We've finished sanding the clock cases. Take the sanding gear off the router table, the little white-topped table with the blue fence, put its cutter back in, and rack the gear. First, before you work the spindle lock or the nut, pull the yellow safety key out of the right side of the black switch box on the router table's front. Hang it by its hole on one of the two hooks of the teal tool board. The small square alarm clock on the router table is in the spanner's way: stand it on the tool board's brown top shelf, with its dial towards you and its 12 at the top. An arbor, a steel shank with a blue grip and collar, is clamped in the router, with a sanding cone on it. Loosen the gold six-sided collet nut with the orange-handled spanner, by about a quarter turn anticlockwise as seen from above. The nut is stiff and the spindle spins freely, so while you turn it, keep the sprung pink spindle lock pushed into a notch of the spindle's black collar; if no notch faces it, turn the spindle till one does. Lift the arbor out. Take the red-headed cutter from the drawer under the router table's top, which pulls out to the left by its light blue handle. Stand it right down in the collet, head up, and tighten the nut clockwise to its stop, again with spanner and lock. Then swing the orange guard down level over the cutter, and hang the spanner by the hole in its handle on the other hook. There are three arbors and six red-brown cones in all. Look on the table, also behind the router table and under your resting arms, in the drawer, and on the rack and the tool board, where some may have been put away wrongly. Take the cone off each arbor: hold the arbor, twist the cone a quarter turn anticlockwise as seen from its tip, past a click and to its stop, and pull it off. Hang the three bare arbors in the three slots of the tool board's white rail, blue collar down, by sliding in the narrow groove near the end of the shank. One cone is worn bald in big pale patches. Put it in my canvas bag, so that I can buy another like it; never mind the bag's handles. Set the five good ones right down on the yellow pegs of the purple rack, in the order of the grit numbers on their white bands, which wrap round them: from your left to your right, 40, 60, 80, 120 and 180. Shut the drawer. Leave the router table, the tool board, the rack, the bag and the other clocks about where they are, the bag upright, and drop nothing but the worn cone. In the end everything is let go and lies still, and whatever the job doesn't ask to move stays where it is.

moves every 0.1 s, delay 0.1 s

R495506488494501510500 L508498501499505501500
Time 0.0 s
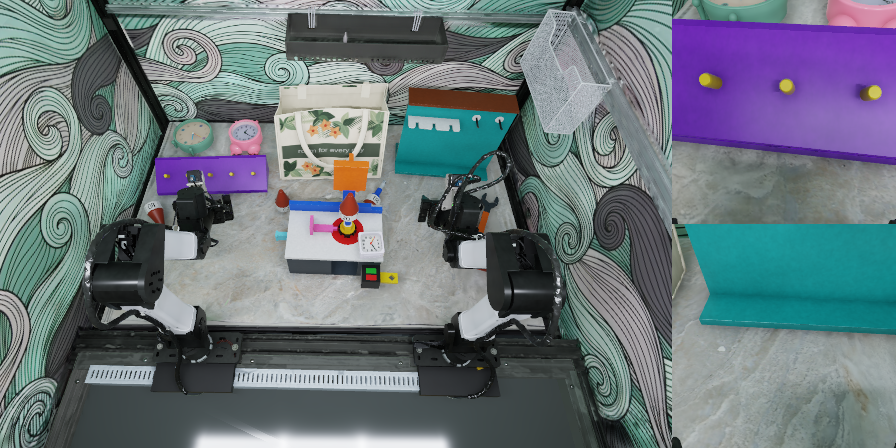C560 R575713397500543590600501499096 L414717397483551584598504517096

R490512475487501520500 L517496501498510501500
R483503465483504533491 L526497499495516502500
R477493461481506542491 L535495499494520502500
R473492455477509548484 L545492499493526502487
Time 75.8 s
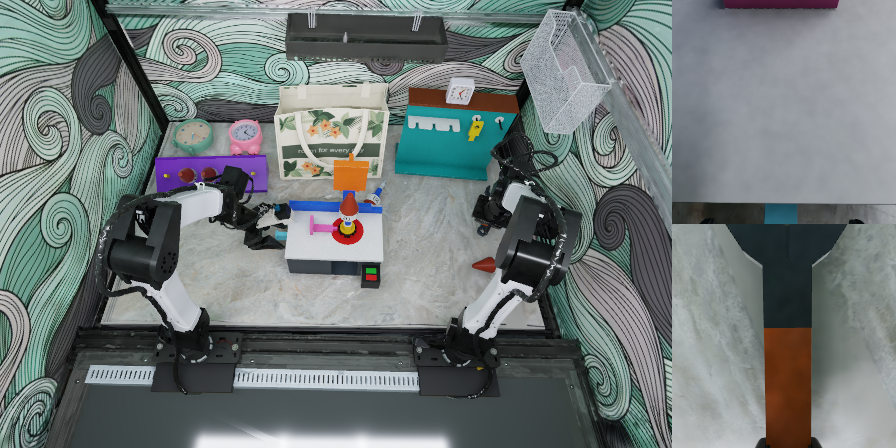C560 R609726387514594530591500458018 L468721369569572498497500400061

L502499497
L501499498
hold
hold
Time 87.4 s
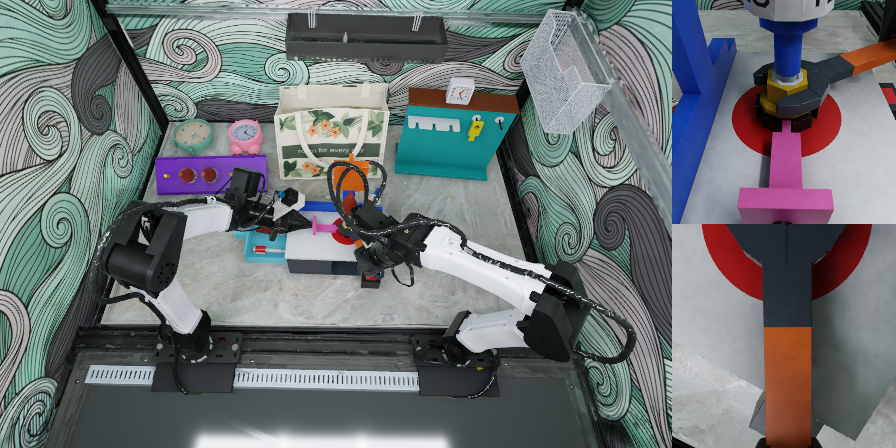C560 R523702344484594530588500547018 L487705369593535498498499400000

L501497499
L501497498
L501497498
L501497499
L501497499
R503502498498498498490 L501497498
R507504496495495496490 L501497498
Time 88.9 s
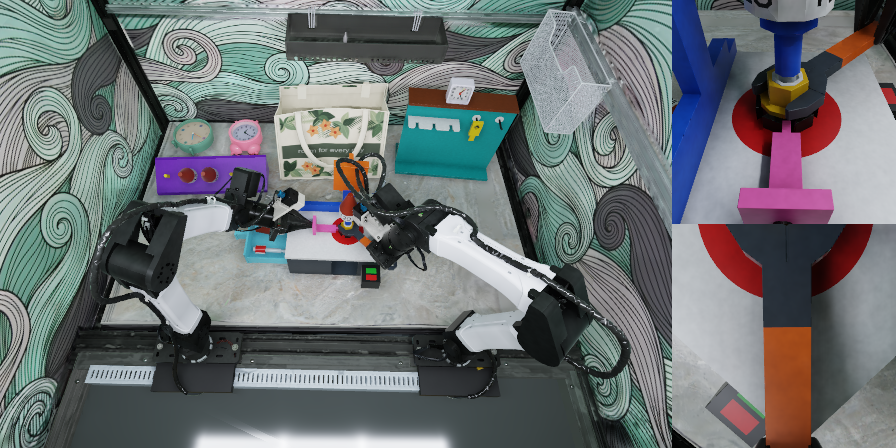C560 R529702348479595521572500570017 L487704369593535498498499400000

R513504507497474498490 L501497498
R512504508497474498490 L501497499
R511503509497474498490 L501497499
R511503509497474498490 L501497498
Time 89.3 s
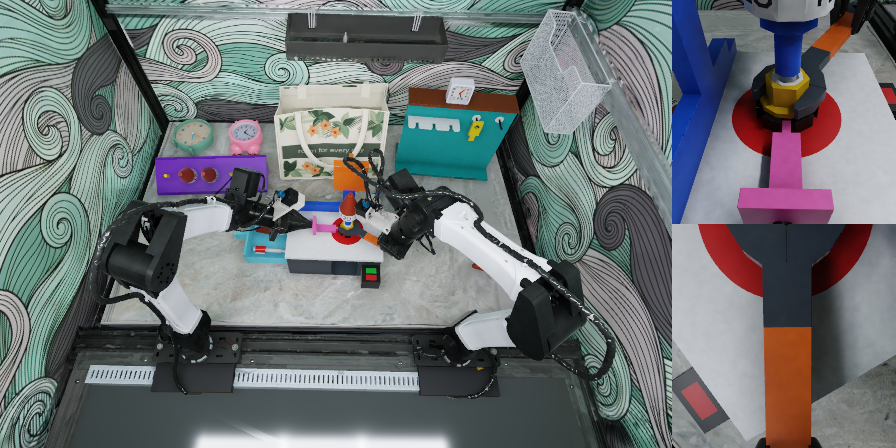C560 R533702353476596516553499585018 L487704369593535498498499400000

R509503509497474498490 L501497499
R508503509497474498490 L501497499
R507503509496475498490 L501497499
R506502509496475498490 L501497498
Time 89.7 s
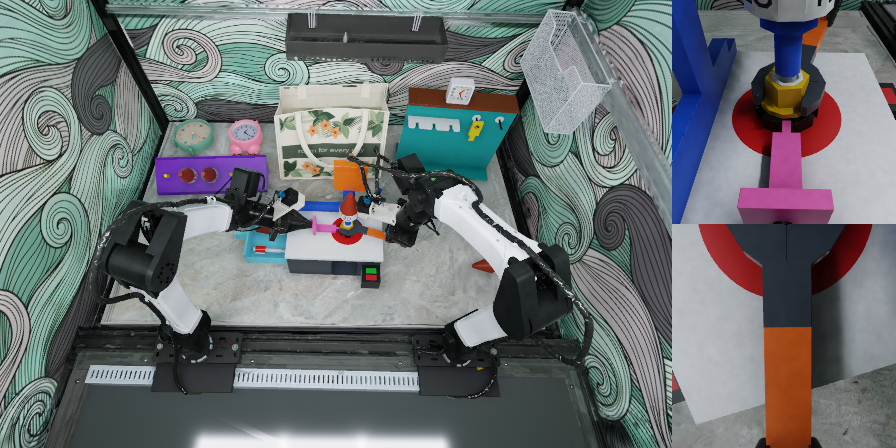C560 R536701359474596509531499595018 L487704369593535498498499400000

R504503509496475499490 L501497498
R503503509496475500490 L501497499
R502503509496475500490 L501497499
R501503509496475500490 L501497498
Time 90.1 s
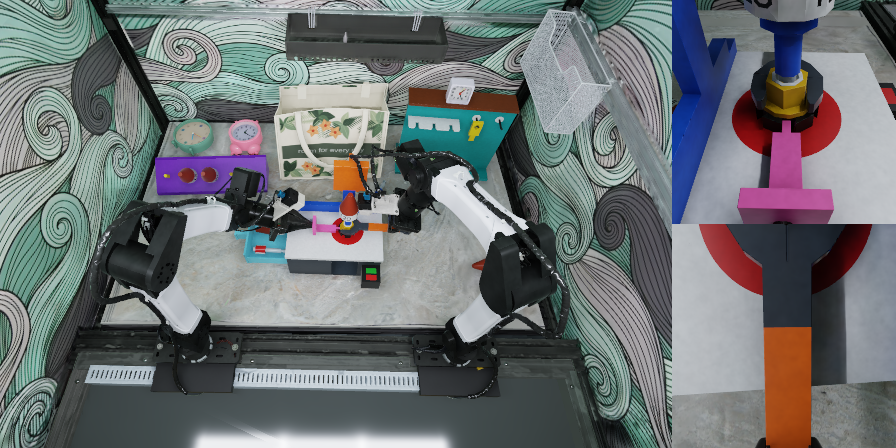C560 R537701365474597502507499600018 L487704369593535498498499400000

R499503508496476500490 L501497498
R498503507496476500490 L501497498
R497503507495476500490 L501497499
R497503507495476500490 L501497499
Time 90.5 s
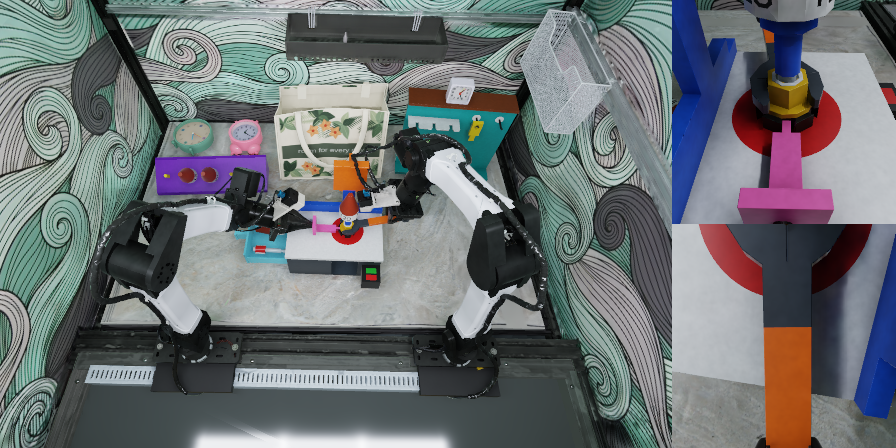C560 R537701372475597496483499599018 L487704369593535498498499400000

R494503506495476500490 L501497498
R493503504495476500490 L501497498
R492503503495479499490 L501497498
R492503503496482499490 L501497498
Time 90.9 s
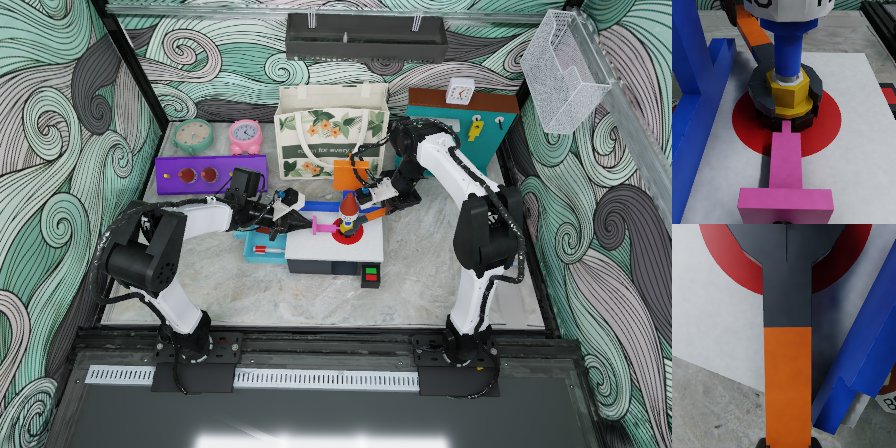C560 R535701378476597490460499592018 L487704369593535498498499400000

R495503502497489500490 L501497499
R497503502498495501490 L501497499
R498503499 L501497498
R498503498 L501497498
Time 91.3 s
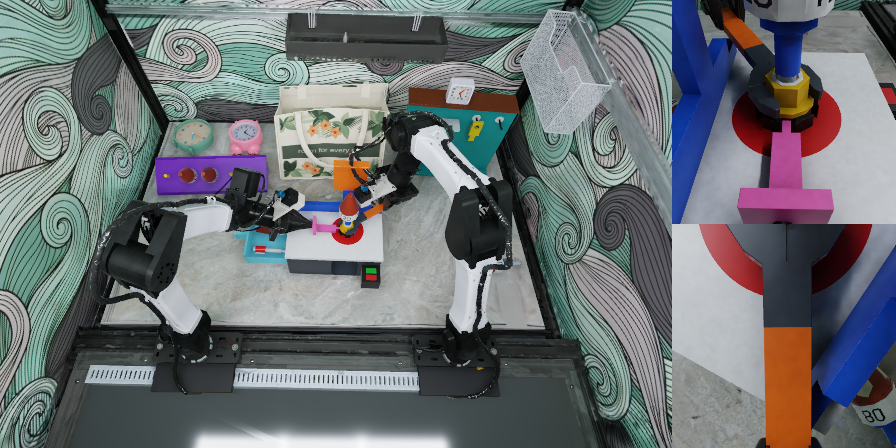C560 R534701381477597488450499587018 L487704369593535498498499400000

R498503497 L501497498
R498503497 L501497499
R498503497 L501497498
R498503497 L501497498
R498503497 L501497499
R499503498 L501497499
R499502498 L501497499
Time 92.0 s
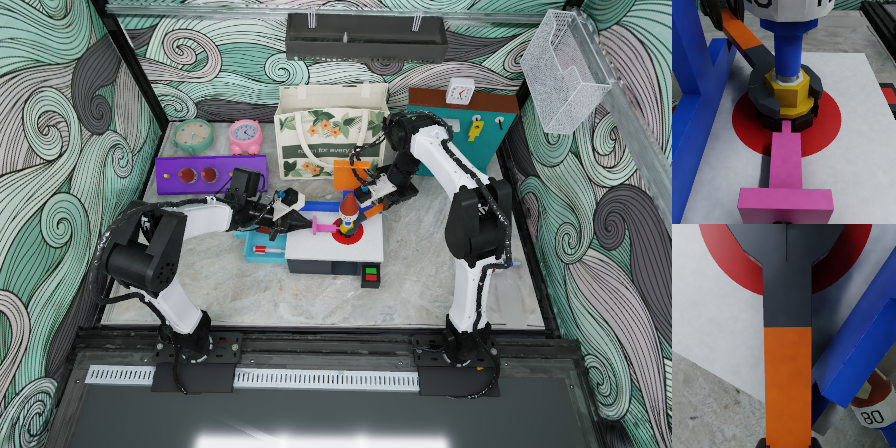C560 R534701381477596487449499586018 L487704369593535498498499400000

R499502498 L501497498
R499502499 L501497498
R499501499 L501497498
R500506496 L501497498
R501511494498501500490 L501497498
R501513493 L501497498
R501513492 L501497498
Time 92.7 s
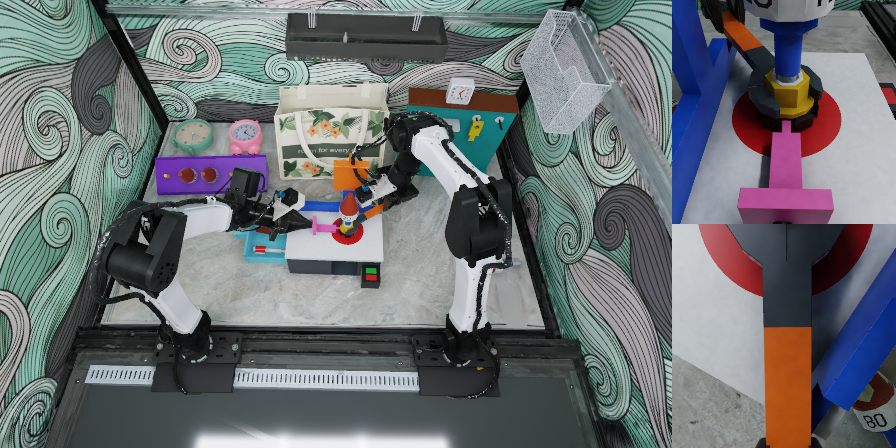C560 R534702381475596486450500587018 L487704369593535498498499400000

R501509493499499497490 L501497499
R501506493499499497490 L501497498
R501505493499499497490 L493494499
R501505492499499497490 L485490500500503497500
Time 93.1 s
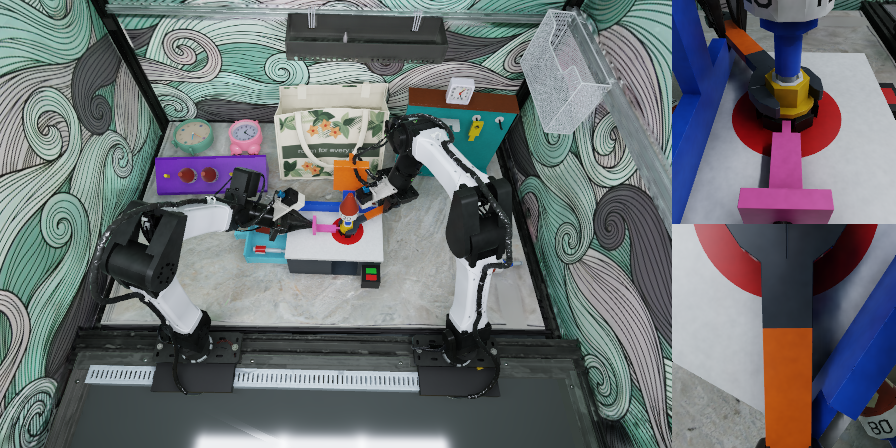C560 R534704381474596486450500587017 L487704369594535498498500400000

R501505492499499497529 L479490500498501499500
R501505492499499496530 L477492500496499502500
R501504493499500497523 L482490494493495510514
R505500492498501497500 L485490490489491517510
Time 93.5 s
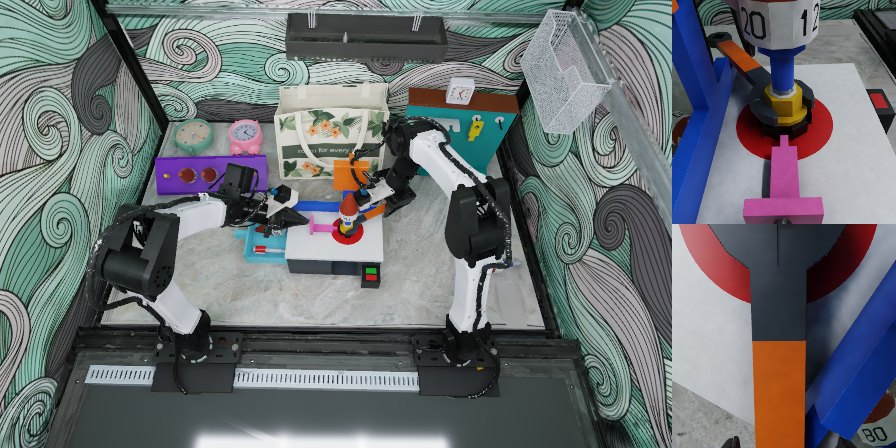C560 R532705381474596487449498586045 L484699368594533496495503400001

R506498493498501497500 L495478491490486525535
R505497494 L503470494491483532526
R508477495502500500500 L515470496489479536540
R510458496505500502500 L519477499487473539533
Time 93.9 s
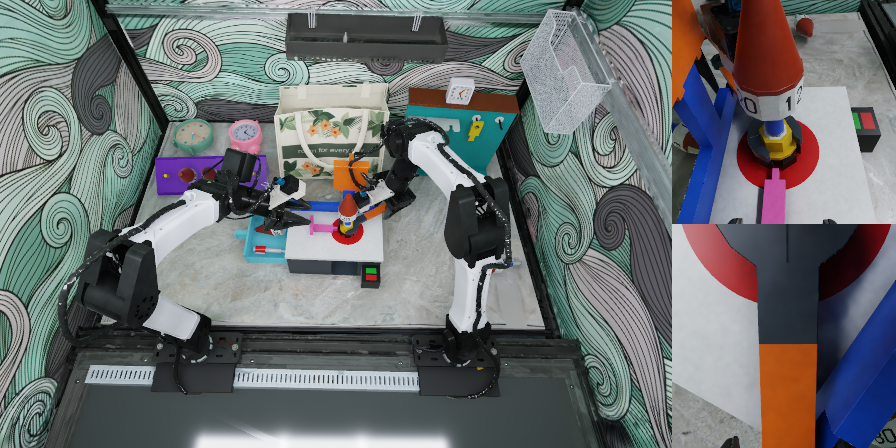C560 R533706380477596486450500586045 L489683365589545502499506400044

R508447500507502508500 L516490501485470536520
R505443504509503514500 L511499504486468533500
R503458505504509521500 L502514511487470528500
R500472505500514527500 L498522514489475524500
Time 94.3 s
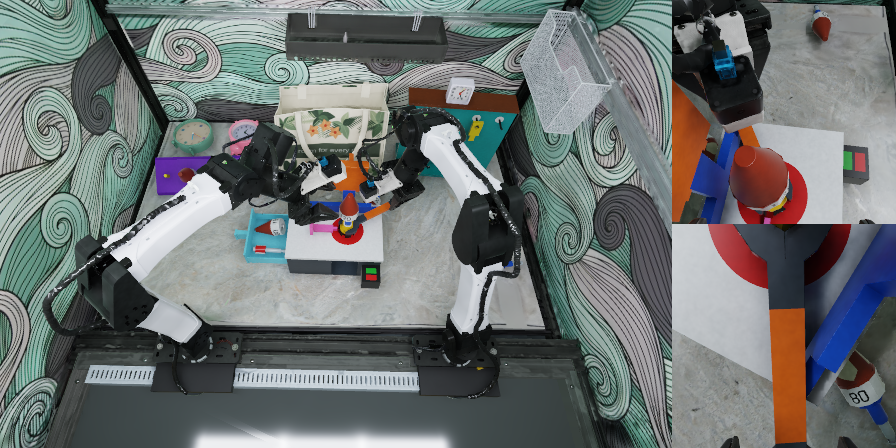C560 R536694381471595493453492588045 L503667361577562512512504401070

R498474506496521531500 L489527516492480519500
R496470508495527533500 L485527516494485515500
R491458512491535534500 L484524514496488513500
R489451515487541535500 L486522513496491511500
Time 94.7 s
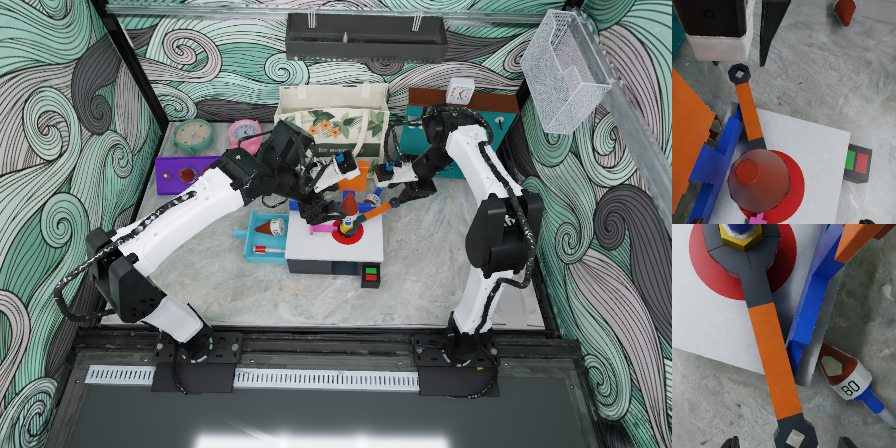C560 R539689382448585498478489597045 L505668362569570517524500403070

R486442518480546535500 L487521512497492511500
R485437520475548535500 L488520511497493510500
R481435519469547534500 L489517510497494509500
R480434518465546534500 L491510508499496506500
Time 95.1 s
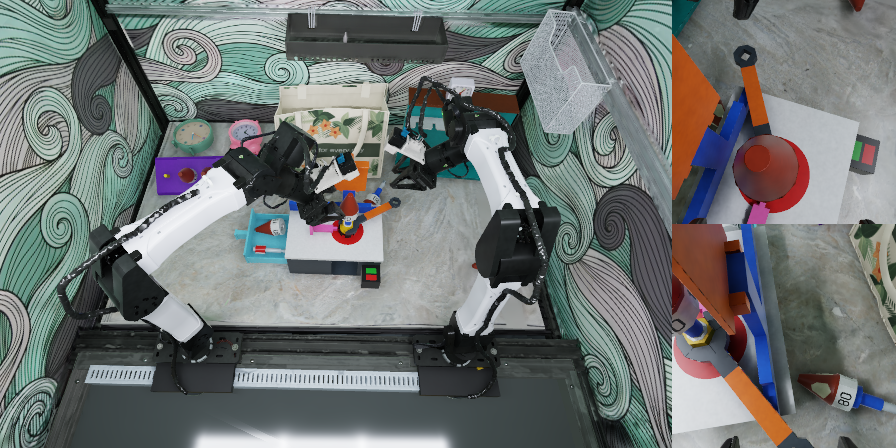C560 R536676386429569511524509597045 L503671363564574518528499404070

R479433517461543535500 L494503505500497503500
R480432517460540535500 L496500504
R479432516458536536500 L499499502
R480432514457533536500 L500498501
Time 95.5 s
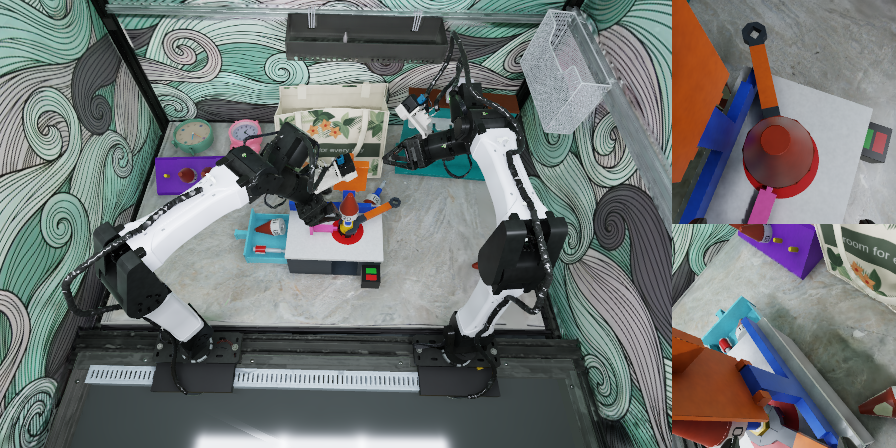C560 R531662390419556521554555563045 L501673364560577519531500405070

R481438517455530536500 L501498500
R482443519453528536500 L501498500
R483442519454524536500 L501498500
R485442519455522535500 L501498500
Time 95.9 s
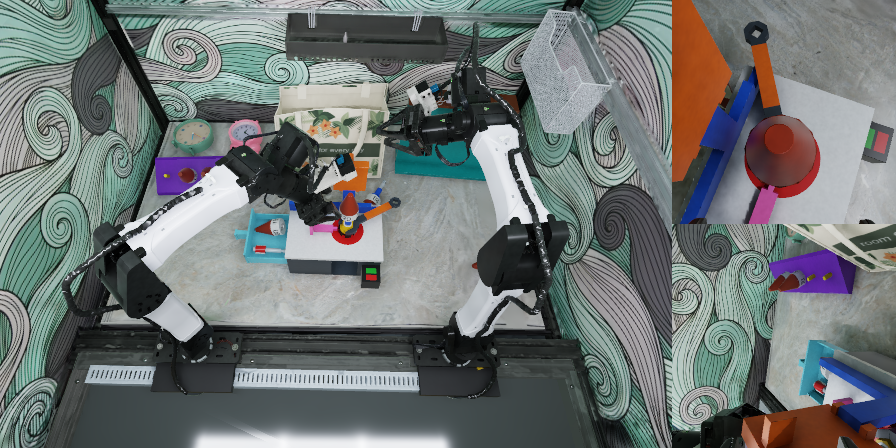C560 R526649394413542526545589507045 L501673364560577520531500405070

R488445519461518531500 L501498500
R490451518466514528500 L501498500
R493462516476510521500 L501498500
R495471514485506516500
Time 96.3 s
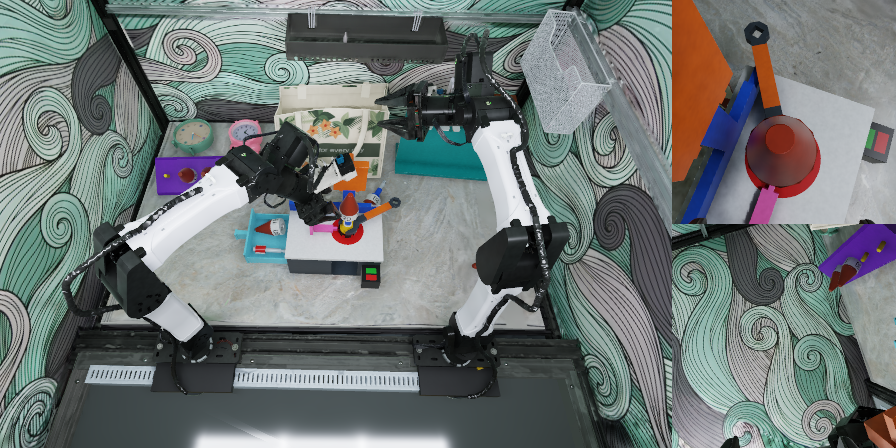C560 R524637398409530530517590460045 L501673364560577520531500405070

R496478511494503510500
R497482508500501506500
R497484507504499504500
R497485506507498503500
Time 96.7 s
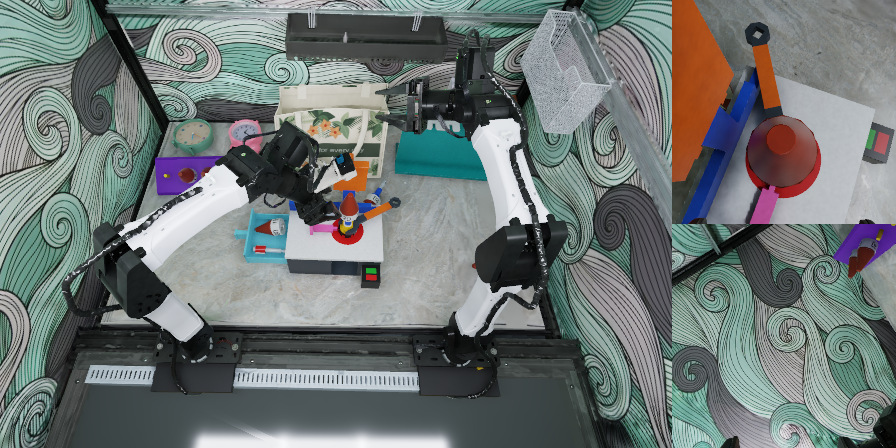C560 R523634400409527531507584446045 L501673364560577520531500405070

R497486506508498502500
R497486505508498502500
R498488504508498501500
R498491502506499501500
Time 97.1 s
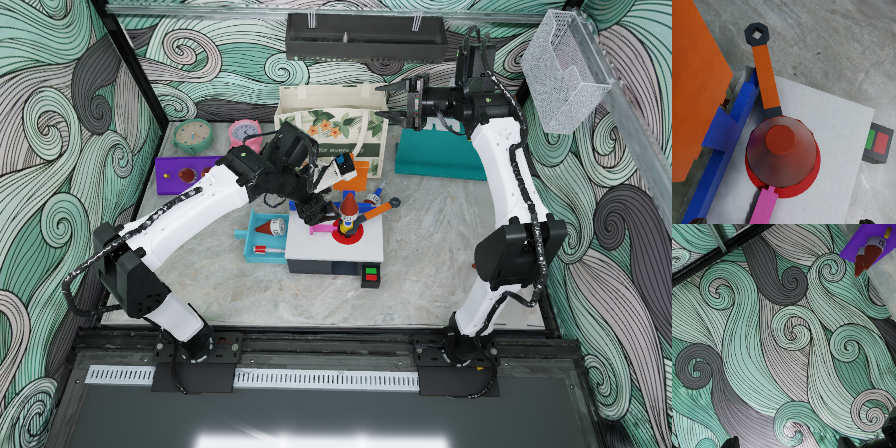C560 R523632401408525531505585448045 L501673364560577520531500405070

R499495501504499500500
hold
hold
hold
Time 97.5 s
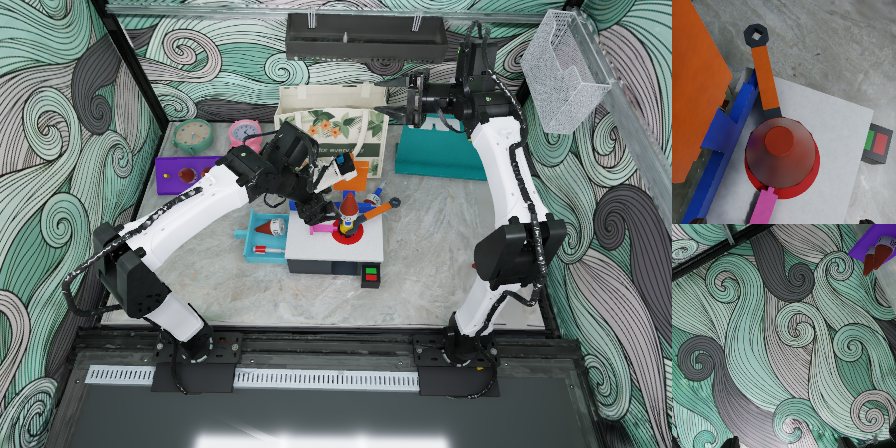C560 R522630401408523531505587451045 L501673364561577519531500405070

hold
hold
hold
hold
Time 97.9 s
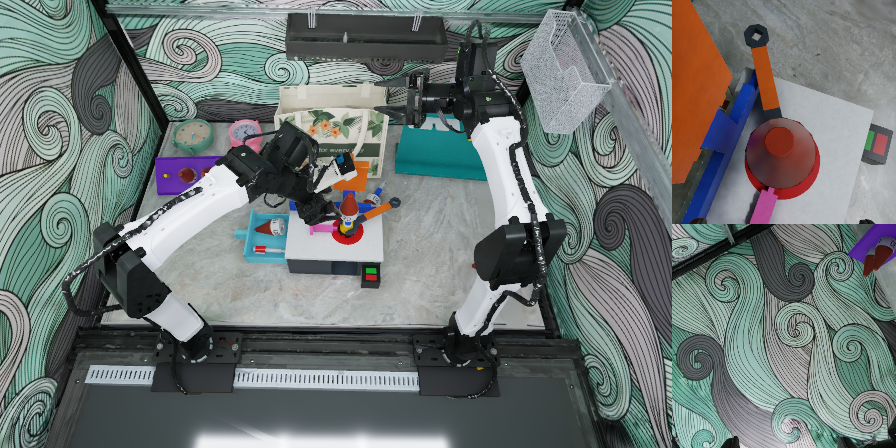C560 R522630401408523531505588452045 L501673364561577519531500405070

L507510503501500499500
L514520507501499498500
L516526507
L515531505
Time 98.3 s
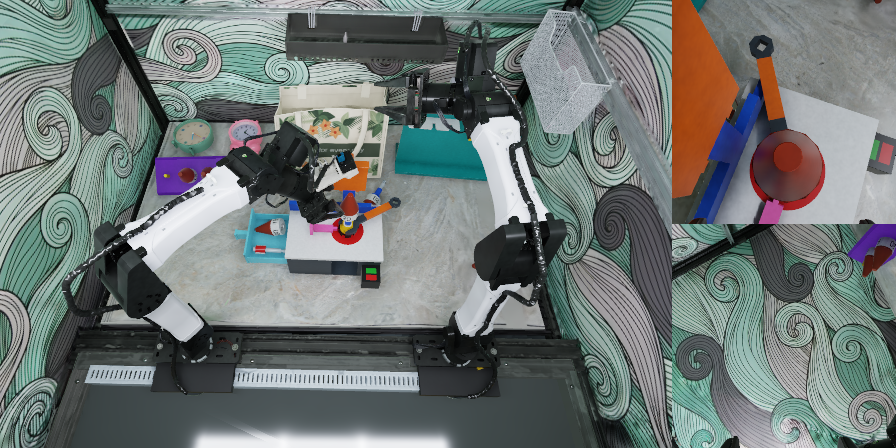C560 R522630401408523531506588452045 L503673366563575522531501405070

L515530504
L515528502
L514528502499500503500
L513529502499499503500
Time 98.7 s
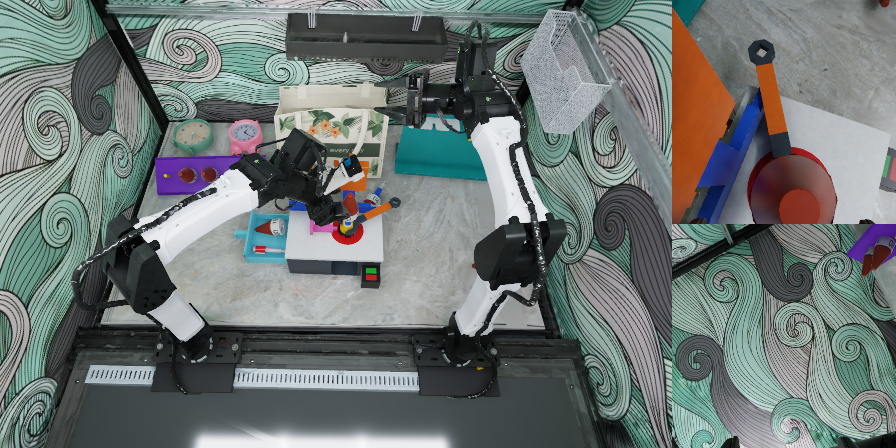C560 R522630401408523531506587452045 L507678368564574521531501405070

L512530501498499504500
L510531500498499505500
L506523499498499505500
L503516500499499504500
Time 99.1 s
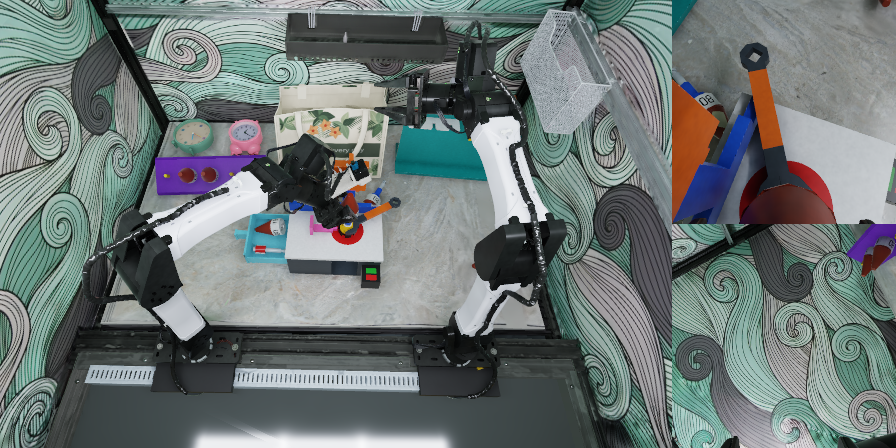C560 R522630401408523531506587452045 L511682368564574520530500405070

L500513501499498504500
L500512501499498504500
L500512501499498504500
L500512501499498504500
L500512501499498504500
L500512501499498504500
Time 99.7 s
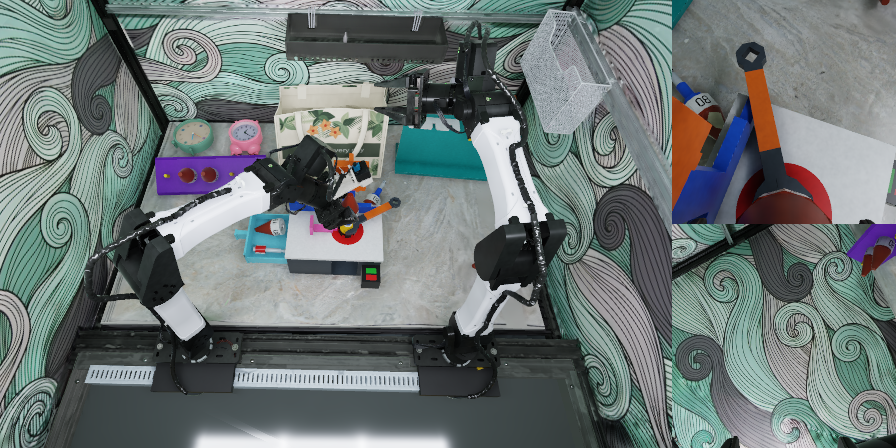C560 R522630401408523531506587452045 L511683368564574520530500405070

L500511501499498503500
L499508501
L498505501
L498503501
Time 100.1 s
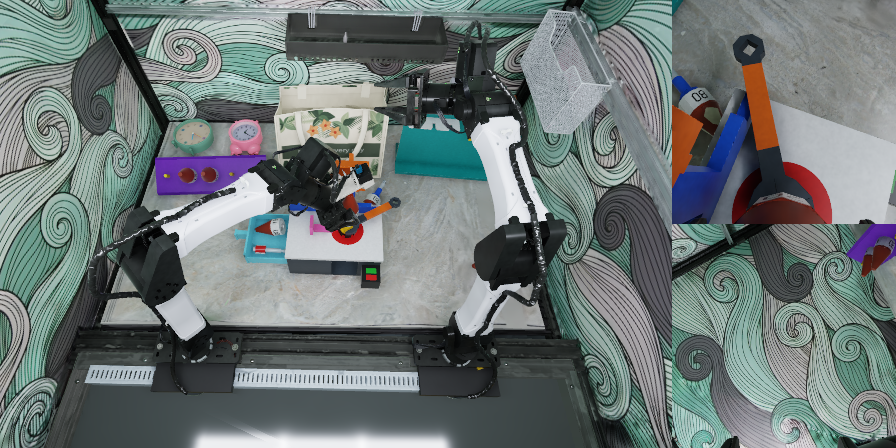C560 R522630401408523531506587452045 L512685368562576520531499405070

L498503501
L498503501
L499503500
L499503500
L499503500
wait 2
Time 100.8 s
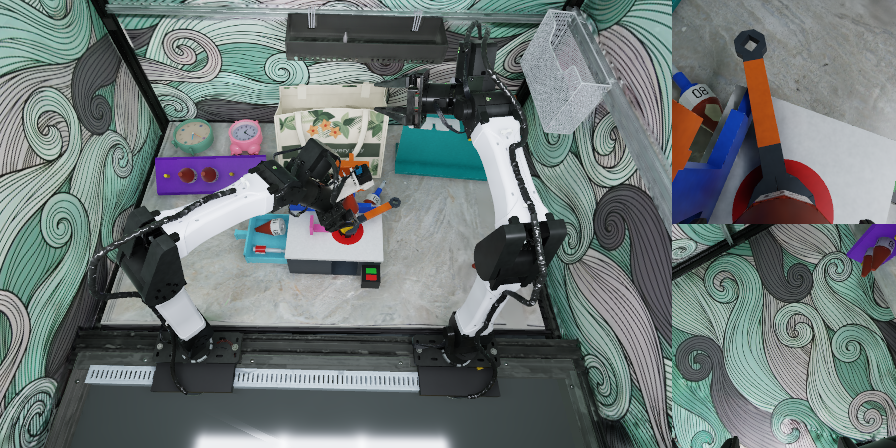C560 R522630401408523531506587452045 L511686368561576520532500405070

hold
hold
L501499500500501500460
L501499500500501500460
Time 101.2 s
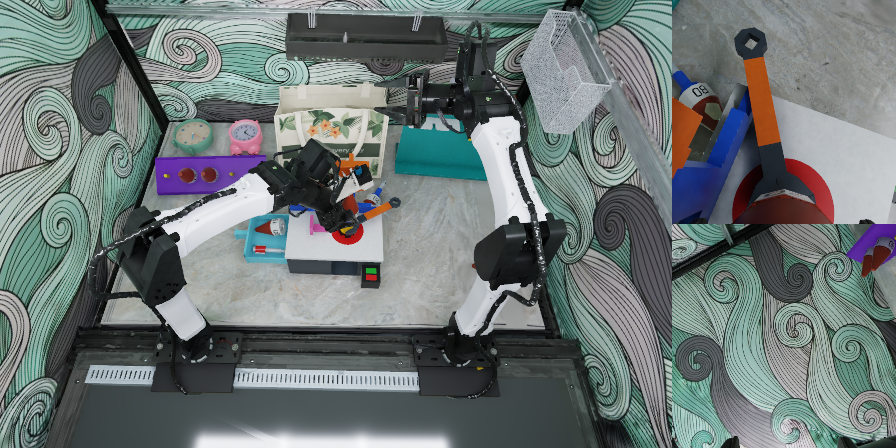C560 R522630401408523531506587452045 L511686368561577520532500405060

L501499499500501500460
L500499499500501500460
L500499499500501500460
L500499499500501500460
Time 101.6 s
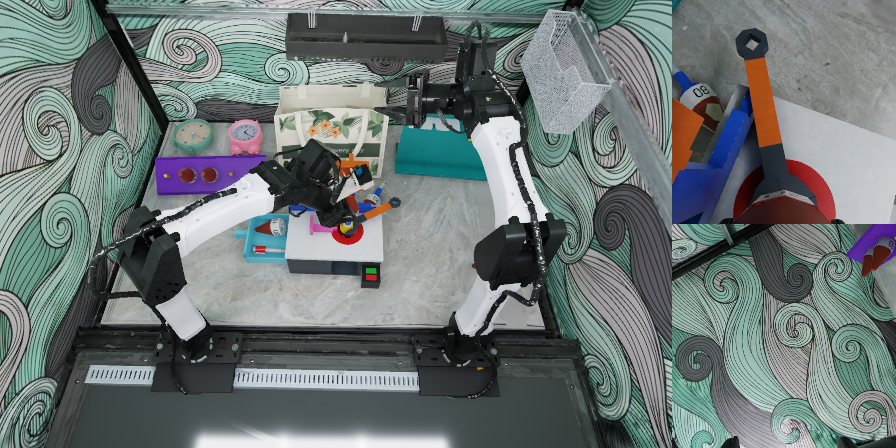C560 R522630401408523531506587452045 L511686368561576520532500405045

L500499498
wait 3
R497504504499501500500 L499493498
R494509508498503499500 L498487497499500501490
R488508508499502500500 L498480497
R484506508 L499474498
R486504505500500501500 L499470499
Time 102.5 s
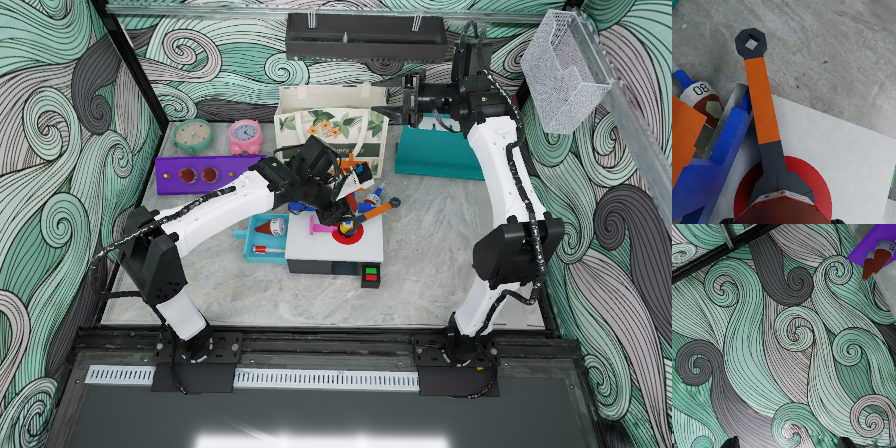C560 R520631402408524532506587451045 L511684368560577520532499405045

R489504504500499501500 L500468499499500499490
R494504503 L490470493496500494490
R497504503 L479474487493500488490
R498504502 L461475487496502487490
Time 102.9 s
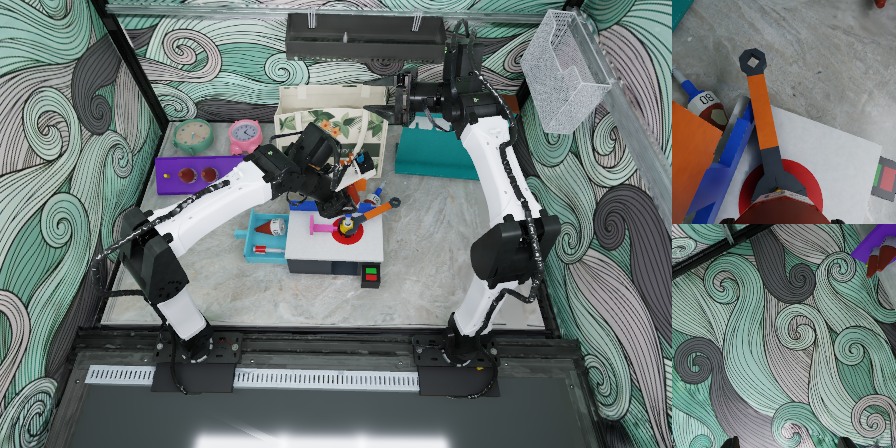C560 R517631403408523531505588452045 L511677367561577518531497405045

R498505502 L448468488501504487490
R498504502 L453444506520511486490
R499504501 L461430520535517486490
R499505501 L478433533545522489490
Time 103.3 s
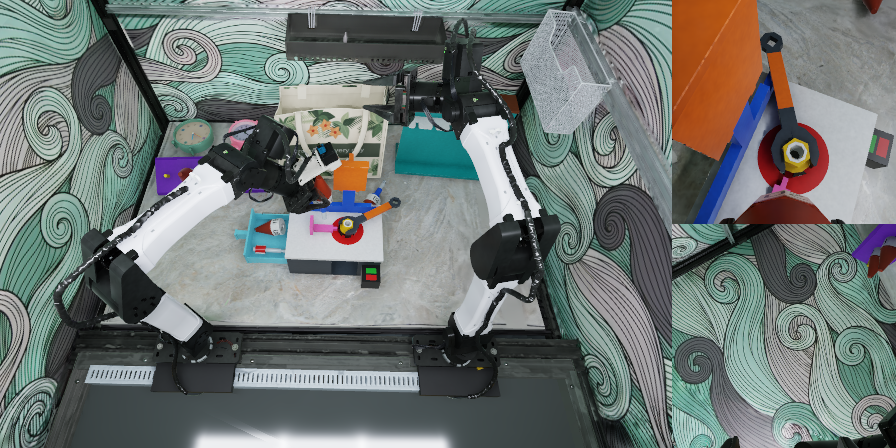C560 R517631403408522531505588452045 L494669369568570521531498405045

R499505501 L491436541550525492490
R500504501 L507434543556529494490
R500501500 L516432546559530495490
L521436544559528496490
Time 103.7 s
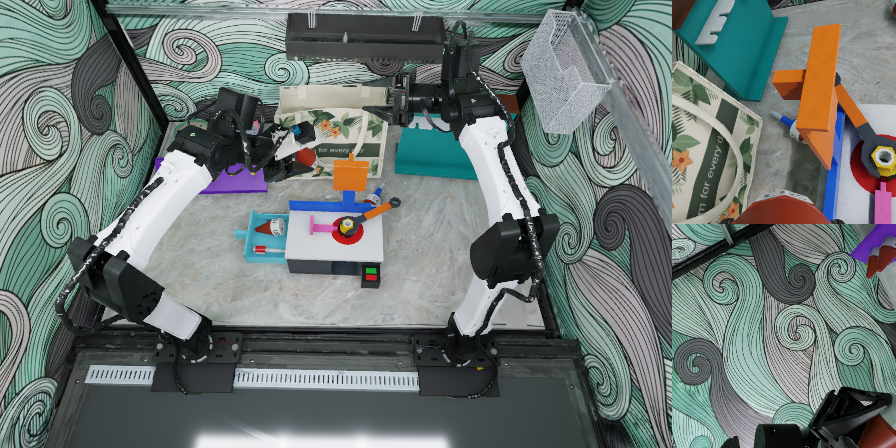C560 R516632403408523531505587452045 L489653383577555534512539409045

L522438539558526497490
L520445530551522497490
L518450524544518497490
L512461516533512497490
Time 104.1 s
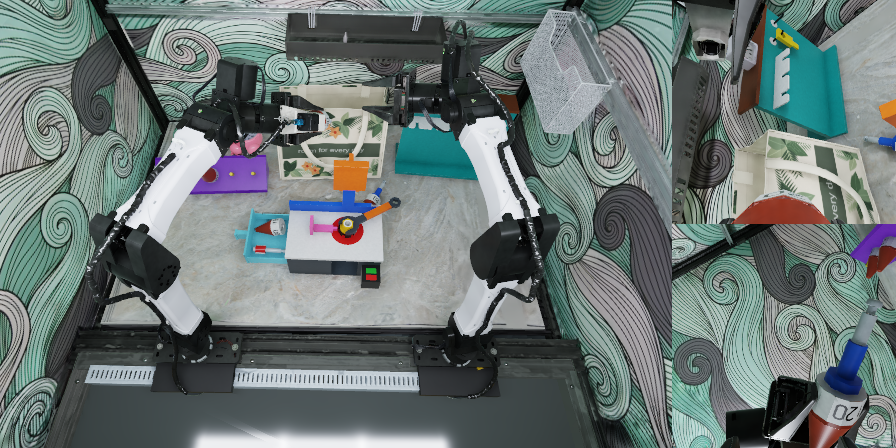C560 R516632403408523531505587452045 L495642397585538537493577436045

L509469510524508497490
L505476504516505497490
L503478501511504497490
L501480499508503497490
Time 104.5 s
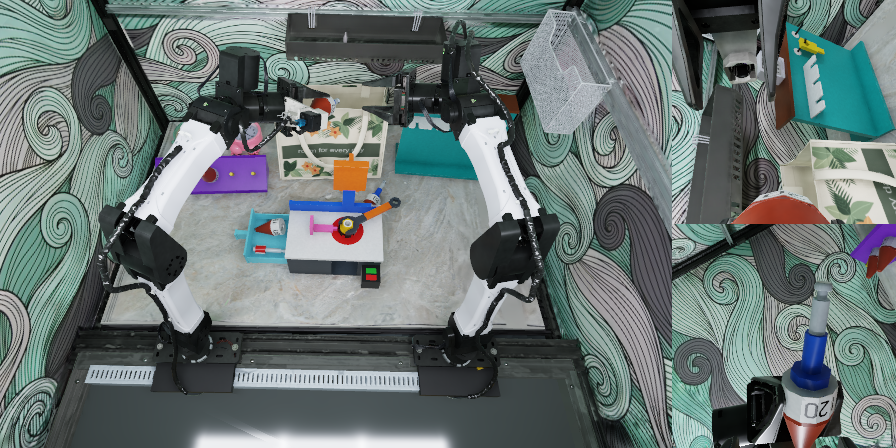C560 R516632403408523531505587452045 L497638401587532537488587453045

L501481498506503497490
L501484498505502497490
L500485498504502497490
L500488498503502497490
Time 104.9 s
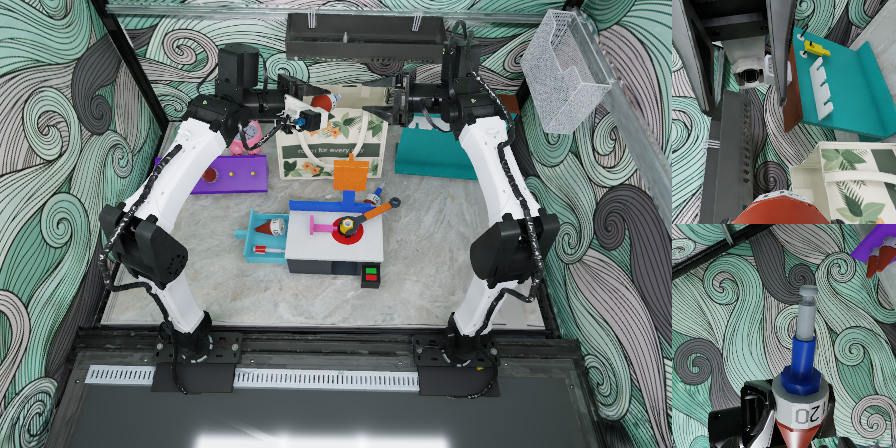C560 R516632403408523531505587452045 L497636401588530537488589456045

L500490499503501498490
L500493500
L500496500
L500498500
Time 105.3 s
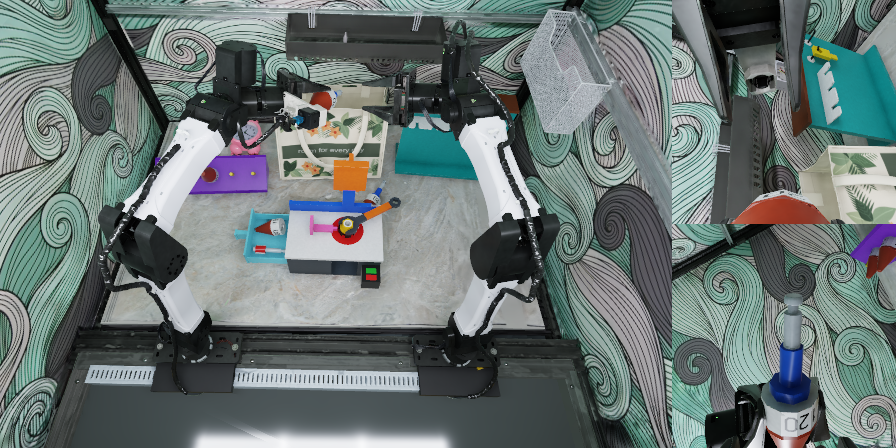C560 R516632403408523531505587452045 L497633401589528537489590458045

hold
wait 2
R489503505499502500500
R479505511499503500500
R472501513501503501500
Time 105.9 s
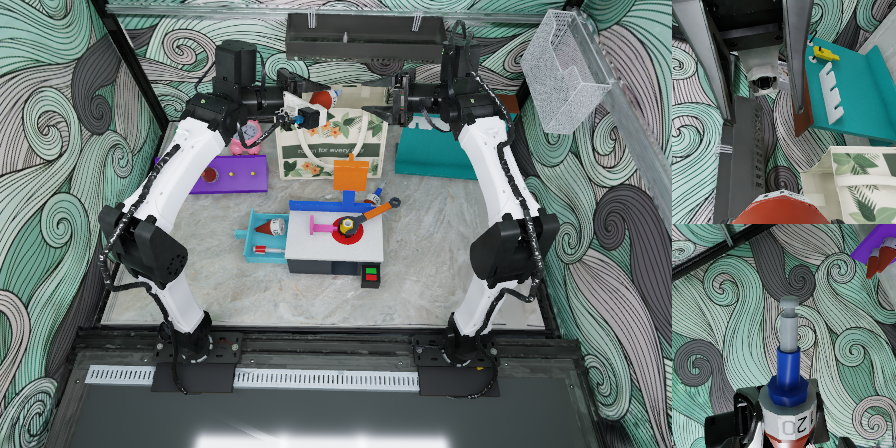C560 R515632404408523532505587451045 L497633401589528537489590459045

R472496514503503501500
R478495513503503501500
R482493512504503501500
R483494511504502501500
